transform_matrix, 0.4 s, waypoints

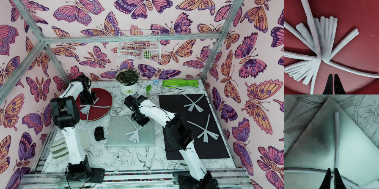R 310 22 58, 6 -5 -100, -68 -74 -1, 5. L 445 396 48, 9 -3 -99, 36 -93 7, 3. Camera -102 -29 881, 62 6 -78, 8 -100 -2
right matrix: 0.734 -0.676 0.059 0.310 -0.675 -0.737 -0.047 0.022 0.075 -0.006 -0.997 0.058; gripper: 0.005
left matrix: 0.927 0.364 0.094 0.445 0.368 -0.929 -0.033 0.396 0.076 0.065 -0.995 0.048; gripper: 0.003

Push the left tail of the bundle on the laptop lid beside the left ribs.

right matrix: 0.825 -0.562 0.057 0.325 -0.564 -0.826 0.022 0.020 0.035 -0.051 -0.998 0.072; gripper: 0.001
left matrix: 0.963 0.256 0.082 0.407 0.267 -0.948 -0.174 0.327 0.033 0.189 -0.981 0.074; gripper: 0.000
